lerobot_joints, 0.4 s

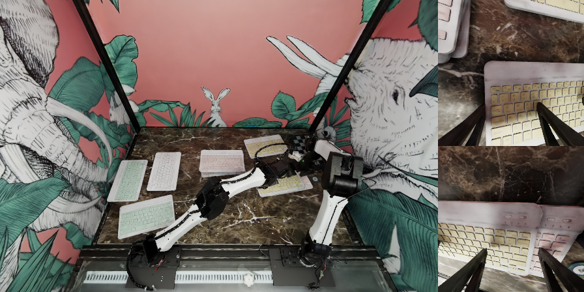R joints -12 122 90 -63 -11 -25, 374 -355 28, -5 20 -98, 19 -96 -21, 80. L joints -58 153 140 -57 -19 -71, 338 -177 26, 43 -12 -89, 20 -95 23, 78. Camera -132 60 869, 64 -1 -77, 0 -100 1
{"right_j1.pos": -11.7, "right_j2.pos": 121.6, "right_j3.pos": 89.6, "right_j4.pos": -63.4, "right_j5.pos": -10.9, "right_j6.pos": -24.9, "right_grip.pos": 88, "left_j1.pos": -58.4, "left_j2.pos": 153.1, "left_j3.pos": 139.9, "left_j4.pos": -56.8, "left_j5.pos": -18.9, "left_j6.pos": -70.5, "left_grip.pos": 86}

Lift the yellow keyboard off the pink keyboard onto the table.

{"right_j1.pos": -9.9, "right_j2.pos": 120.2, "right_j3.pos": 90.5, "right_j4.pos": -68.3, "right_j5.pos": -14.6, "right_j6.pos": -24.4, "right_grip.pos": 88, "left_j1.pos": -59.0, "left_j2.pos": 154.4, "left_j3.pos": 145.9, "left_j4.pos": -57.8, "left_j5.pos": -18.0, "left_j6.pos": -70.8, "left_grip.pos": 85}
